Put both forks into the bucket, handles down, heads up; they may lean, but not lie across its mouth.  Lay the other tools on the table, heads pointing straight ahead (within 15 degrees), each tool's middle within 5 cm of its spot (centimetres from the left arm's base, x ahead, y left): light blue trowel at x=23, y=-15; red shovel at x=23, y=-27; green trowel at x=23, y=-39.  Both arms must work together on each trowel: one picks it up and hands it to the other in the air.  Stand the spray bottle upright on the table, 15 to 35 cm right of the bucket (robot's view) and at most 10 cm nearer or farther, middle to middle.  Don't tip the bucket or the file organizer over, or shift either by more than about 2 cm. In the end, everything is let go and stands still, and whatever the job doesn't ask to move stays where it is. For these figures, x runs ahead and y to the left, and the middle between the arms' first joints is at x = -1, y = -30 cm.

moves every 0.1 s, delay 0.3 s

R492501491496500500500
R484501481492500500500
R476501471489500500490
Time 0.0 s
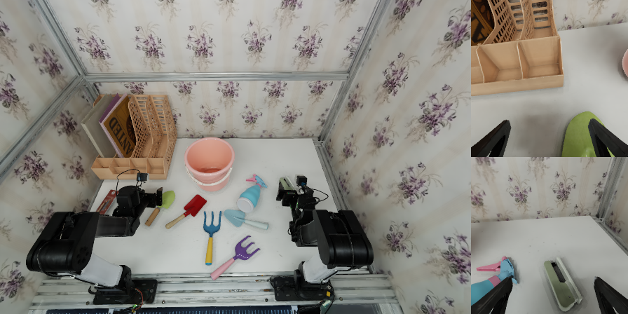C550 R559691375500523597600506498090 L408701376501546589599509494090

R475504466485501500490
R478515463480503500495
R490523472481505499500
R491526471479506498493
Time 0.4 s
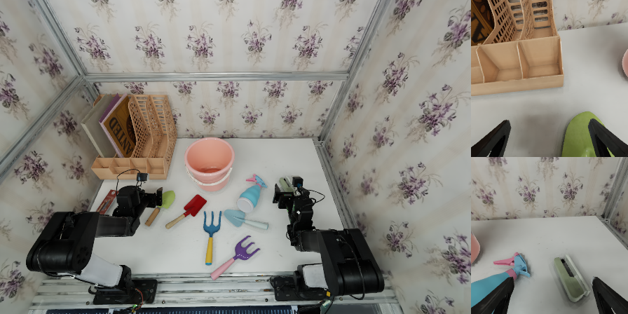C550 R552687370496524597600505503083 L408701376501546589599509494090

R489523470479506498493
R479512465480505499500
R489502476487506499500
R491506475485507498494
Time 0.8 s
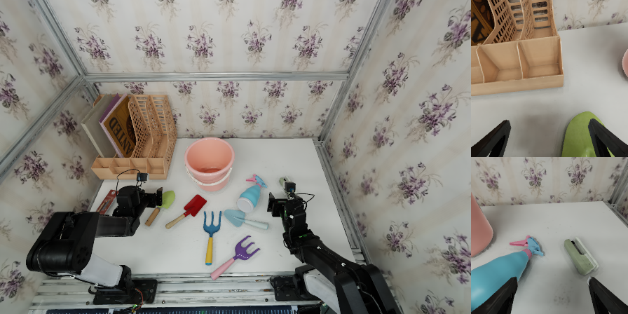C550 R544691360495539592600505503076 L408701376501546589599509494090

R489510472483508497494
R479506468483506498500
R487501477488507499500
R491503478487509498500
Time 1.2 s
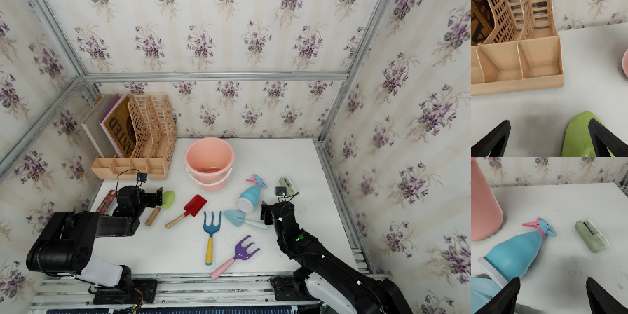C550 R536692352494552585600505504071 L408701376501546589599509494090

R488505476486509497500
R477502473485506498500
R486499480490506499500
R488500482490508498493
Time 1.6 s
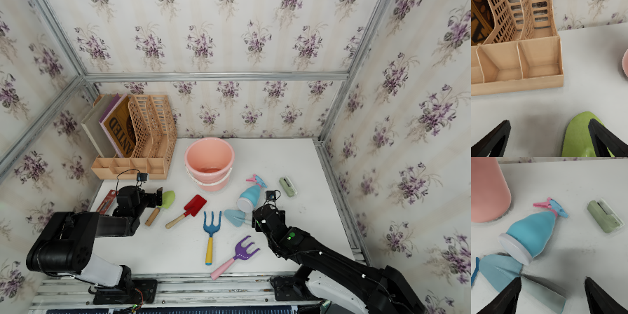C550 R527694344494564576600504504069 L408701376501546589599509494090

R484502480488507498493
R472501478486505497500
R481499483490505499500
R480501483489505499500
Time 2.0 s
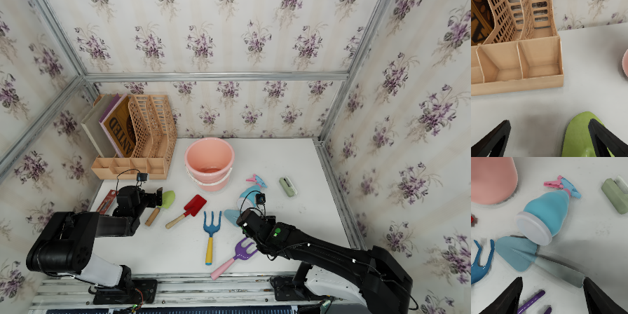C550 R518695337496574567600503503065 L408701376501546589599509494090

R478504481487504499500
R467504479485503498500
R476503483488502499500
R476503483488502498500
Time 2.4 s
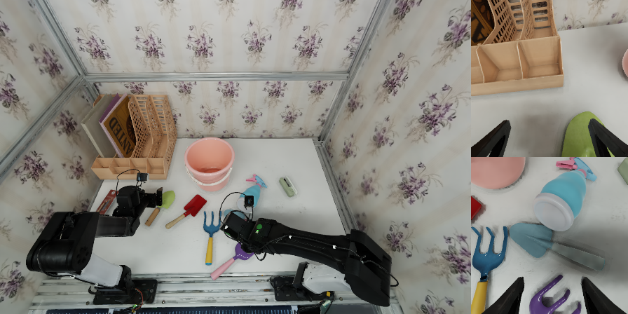C550 R509696332498581558600502501063 L408701376501546589599509494090

R475504483486502498500
R465505481484502497500
R475504484488502498500
R478504484488501497500
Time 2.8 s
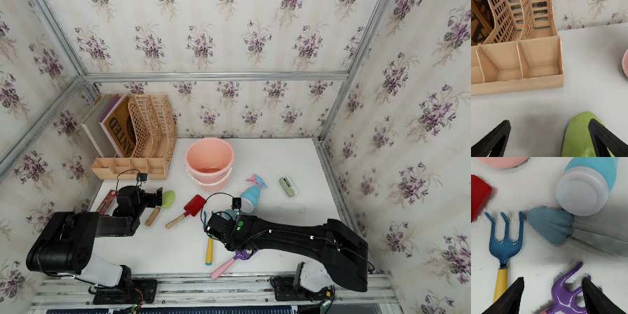C550 R498698328498588547600503500063 L408701376501546589599509494090

R482504484488501496500
R478504485488501496500
R480504485489501497500
R488503486490501496500
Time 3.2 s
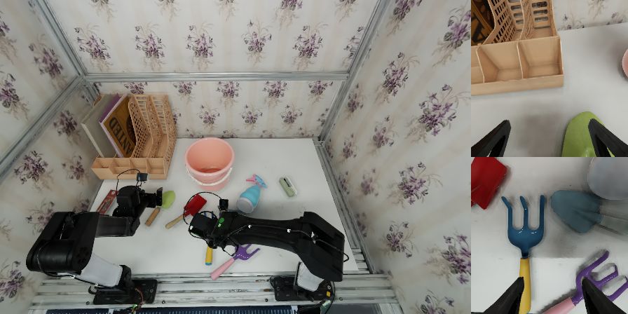C550 R487700325497593537600503500063 L408701376501546589599509494090

R492502488492501496500
R494501490493501496500
R496501491494500496500
R497501492495500496500
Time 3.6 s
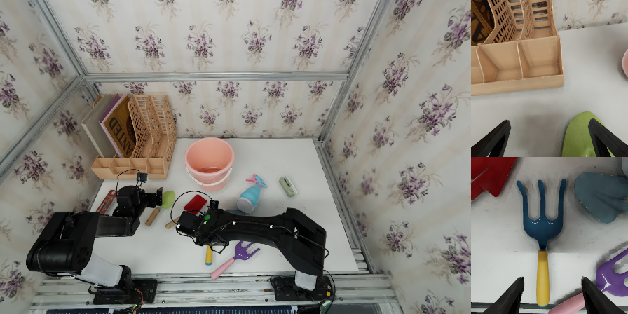C550 R478701322497596528600504499063 L408701376501546589599509494090

R498501492495500496500
R497501492496500496500
R497501492496500496500
R500501493497500496500
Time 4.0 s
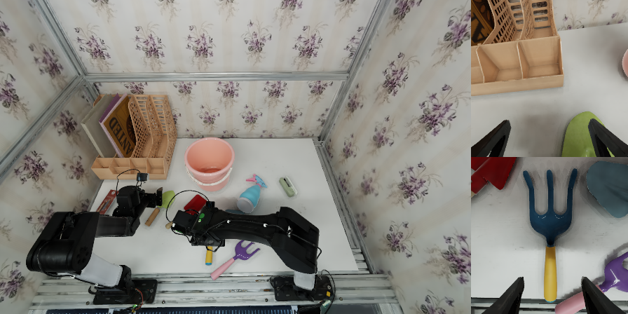C550 R475702321497597523600504499063 L408701376501546589599509494090

R503500494497501496500
R505500495498501496500
R505499496499501496500
R504500497499501496500
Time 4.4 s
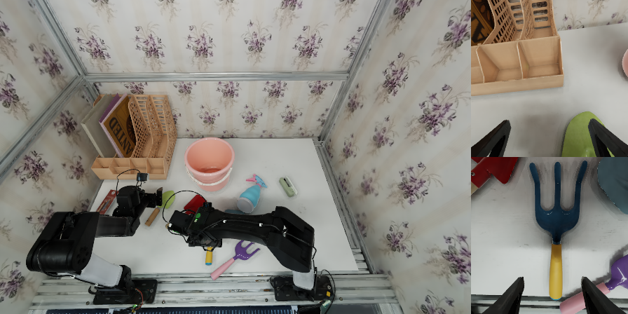C550 R473702320496598520600504499063 L408701376501546589599509494090

R505500497499500496500
R504500497499500496500
R504500498
R502500499
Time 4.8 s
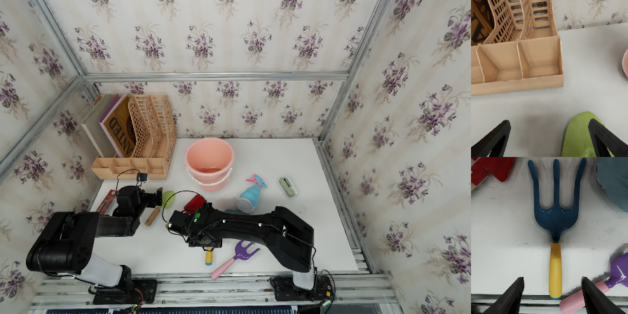C550 R473702319497598520600503499063 L408701376501546589599509494090

hold
hold
hold
hold
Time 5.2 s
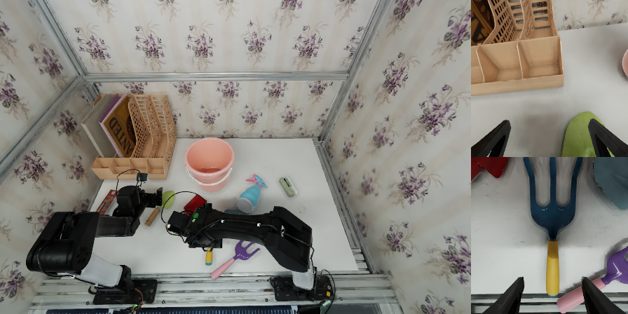C550 R474702319500598518600500499063 L408701376501546589599509494090

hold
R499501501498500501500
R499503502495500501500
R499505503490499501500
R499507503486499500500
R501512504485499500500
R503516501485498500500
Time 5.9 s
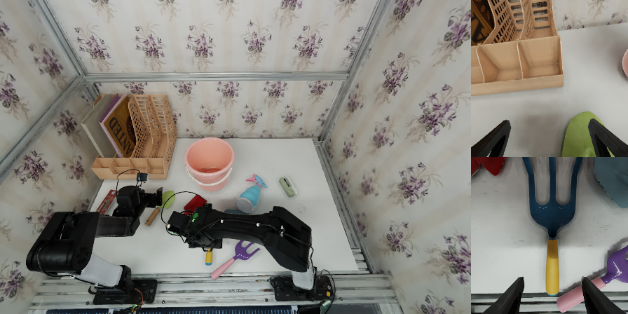C550 R474703318500599516600500499063 L408701376501546589599509494090

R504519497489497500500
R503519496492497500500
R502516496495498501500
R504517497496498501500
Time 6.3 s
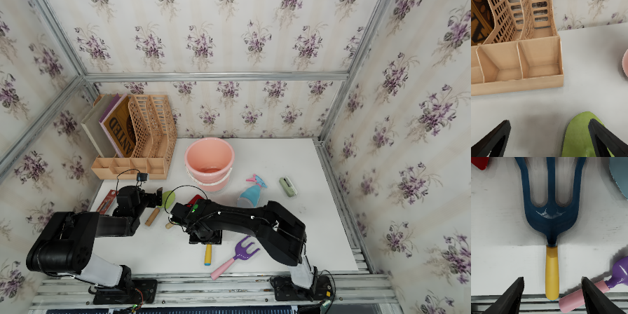C550 R474706320501600505600500498063 L408701376501546589599509494090

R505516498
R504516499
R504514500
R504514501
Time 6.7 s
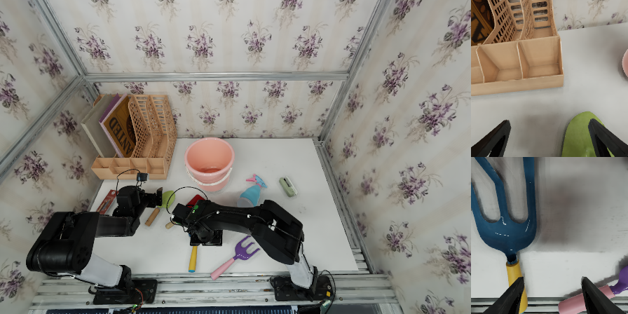C550 R474710319500600500600500499063 L408701376501546589599509494090

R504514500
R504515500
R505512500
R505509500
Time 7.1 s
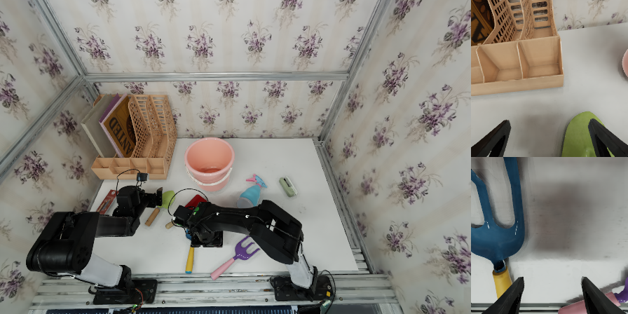C550 R474713319500600500600500500063 L408701376501546589599509494090

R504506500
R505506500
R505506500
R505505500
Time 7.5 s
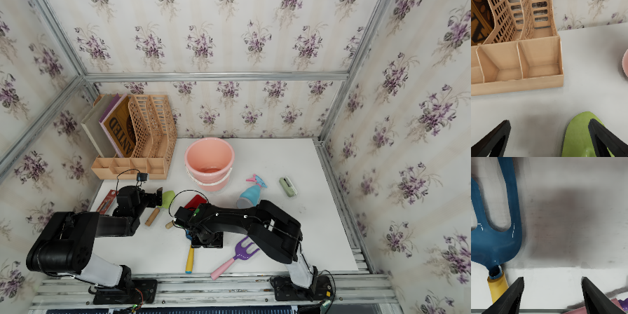C550 R474715319499600500600501500063 L408701376501546589599509494090

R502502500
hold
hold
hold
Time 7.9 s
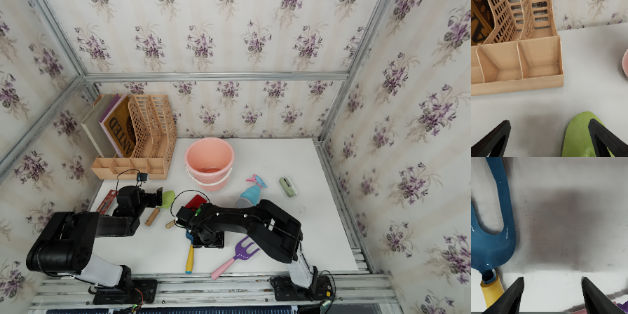C550 R475716319500600499600500500063 L408701376501546589599509494090

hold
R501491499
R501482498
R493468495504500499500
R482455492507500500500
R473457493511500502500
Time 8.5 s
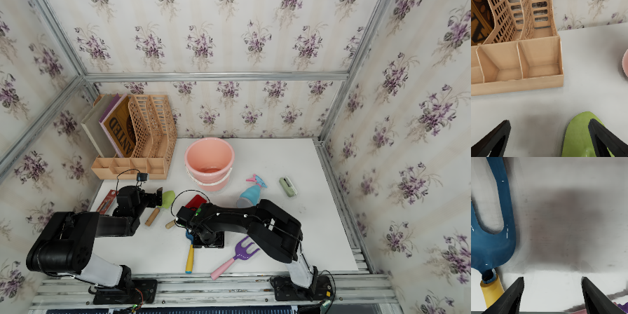C550 R475716319500600498600500500063 L408701376501546589599509494090

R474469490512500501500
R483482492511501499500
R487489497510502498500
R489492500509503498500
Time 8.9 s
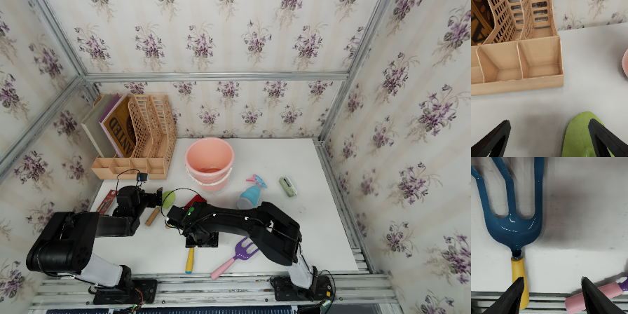C550 R469707317498600503600502503063 L408701376501546589599509494090

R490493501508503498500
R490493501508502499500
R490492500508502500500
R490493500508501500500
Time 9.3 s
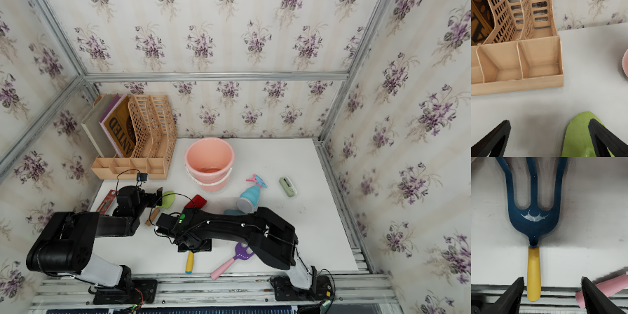C550 R464705315499600509600501503063 L408701376501546589599509494090

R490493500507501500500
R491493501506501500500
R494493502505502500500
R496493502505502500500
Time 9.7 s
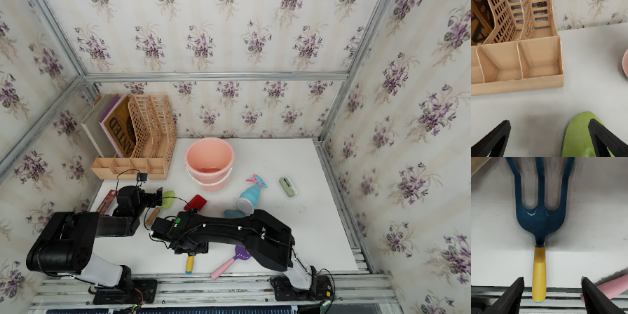C550 R462705314499599514600500503063 L408701376501546589599509494090

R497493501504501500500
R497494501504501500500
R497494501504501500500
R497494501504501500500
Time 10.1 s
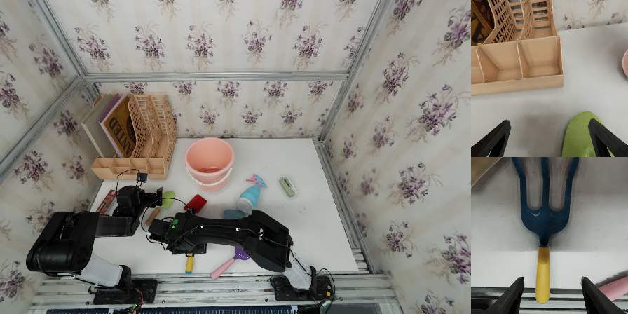C550 R460704314499599515600500503063 L408701376501546589599509494090

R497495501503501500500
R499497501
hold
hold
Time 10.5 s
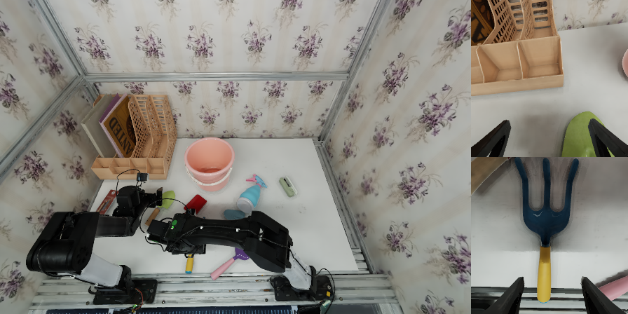C550 R460703314499598517600500503063 L408701376501546589599509494090

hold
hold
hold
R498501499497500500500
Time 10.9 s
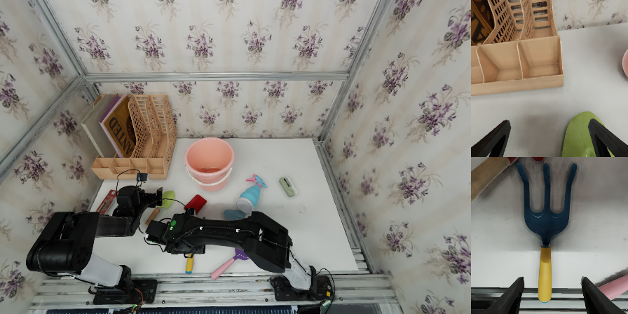C550 R460703314500598519600500502063 L408701376501546589599509494090

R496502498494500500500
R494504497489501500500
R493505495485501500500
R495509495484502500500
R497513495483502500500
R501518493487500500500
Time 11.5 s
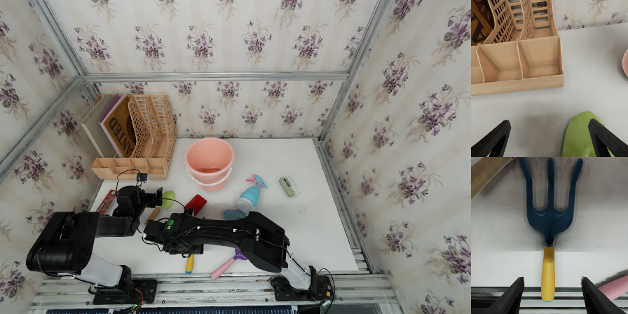C550 R458704314500599515600500501063 L408701376501546589599509494090

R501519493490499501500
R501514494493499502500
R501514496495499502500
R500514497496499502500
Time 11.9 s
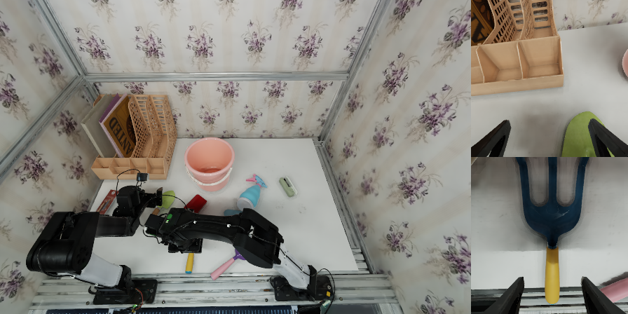C550 R457708313501600504600499498063 L408701376501546589599509494090

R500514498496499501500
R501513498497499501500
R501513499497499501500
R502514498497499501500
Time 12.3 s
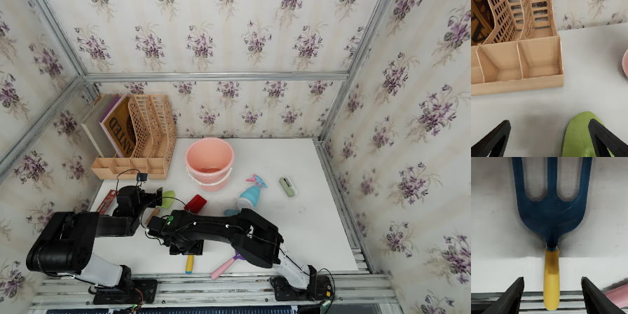C550 R457711312501600502600499498063 L408701376501546589599509494090

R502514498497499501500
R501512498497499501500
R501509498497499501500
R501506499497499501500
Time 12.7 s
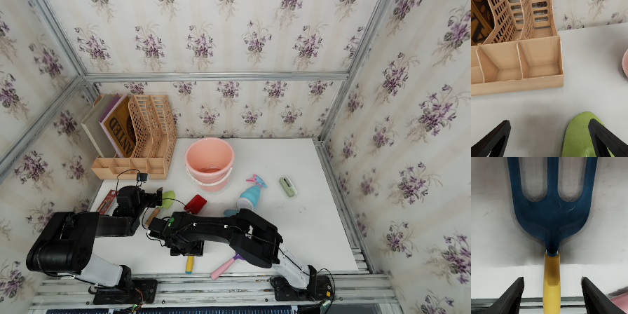C550 R457713312501600502600499498063 L408701376501546589599509494090

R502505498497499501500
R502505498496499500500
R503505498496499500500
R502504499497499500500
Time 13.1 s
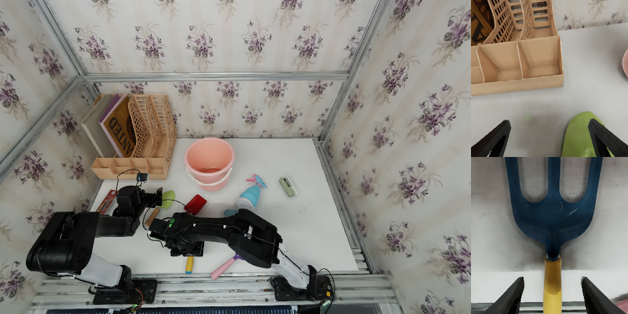C550 R457715312500600502600500498063 L408701376501546589599509494090

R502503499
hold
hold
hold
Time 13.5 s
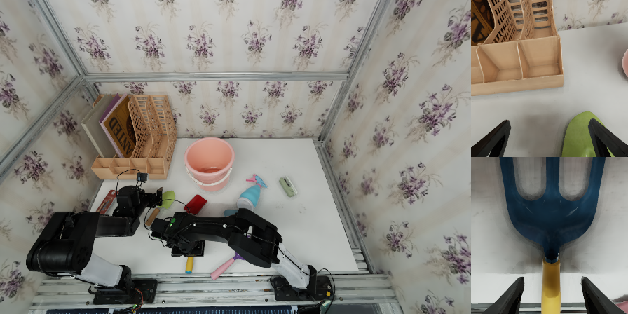C550 R458716312500600500600500499063 L408701376501546589599509494090

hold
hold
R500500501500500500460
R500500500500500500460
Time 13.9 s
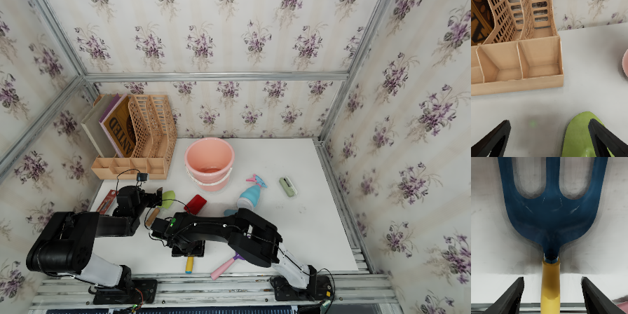C550 R458716312500600499600500500063 L408701376501546589599509494090

R500500500500500500460
R500500501500500500476
R500500501500500500480
R500500501500500500481
